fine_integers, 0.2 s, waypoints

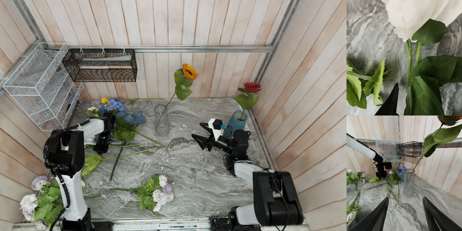R 345 -168 226, 58 82 -1, 82 -58 -1, 70. L 374 328 21, -1 38 -92, 100 -4 -2, 30. Camera -117 -42 901, 63 -2 -77, -3 -100 0
34526,-16789,22599,-16554,-8420,-16326,7018,37426,32796,2063,-20430,-19596,-3796,3024

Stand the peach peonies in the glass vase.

34516,-16794,22611,-16549,-8426,-16340,7046,37812,33205,1950,-20462,-19342,-4231,3048
